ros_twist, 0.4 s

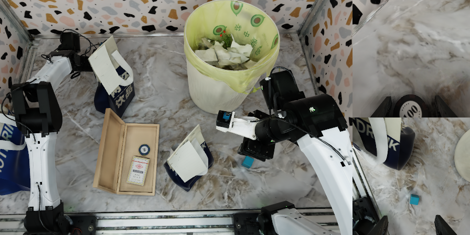R 196 -213 217, 12 30 -95, 95 -31 2, 58. L 592 193 13, 32 -76 -56, -92 -38 -1, 52. Camera -21 -40 843, 42 0 -91, -2 -100 -1

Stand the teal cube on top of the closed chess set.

right_twist: {linear: {x: -0.012, y: -0.051, z: -0.102}, angular: {x: -0.19, y: 0.14, z: -0.18}}
right_gripper: {position: 0.058}
left_twist: {linear: {x: 0.000, y: 0.000, z: -0.001}, angular: {x: 0.00, y: 0.00, z: 0.00}}
left_gripper: {position: 0.052}
